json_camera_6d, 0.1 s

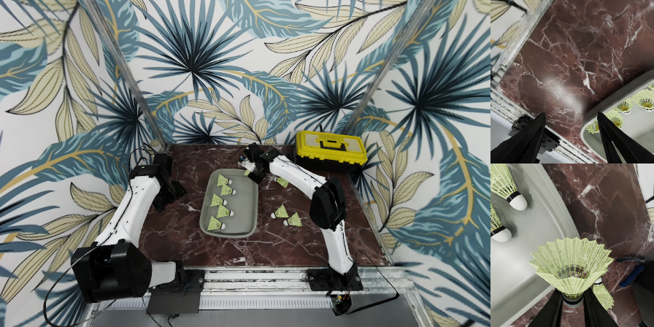R 60 62 837, -6 29 96, 60 -75 27, 26. L -299 158 685, -13 52 84, 71 -55 45, 74. Camera 798, 2 -62 -78
{"right": {"position": [0.060, 0.062, 0.837], "rotation": [-0.794, -0.594, 0.129, 0.604, -0.751, 0.266], "gripper": 0.026}, "left": {"position": [-0.299, 0.158, 0.685], "rotation": [-0.693, -0.657, 0.297, 0.709, -0.546, 0.446], "gripper": 0.074}}

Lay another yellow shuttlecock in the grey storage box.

{"right": {"position": [0.028, 0.060, 0.838], "rotation": [-0.880, -0.475, -0.008, 0.450, -0.839, 0.305], "gripper": 0.012}, "left": {"position": [-0.299, 0.158, 0.685], "rotation": [-0.694, -0.656, 0.298, 0.708, -0.546, 0.447], "gripper": 0.074}}
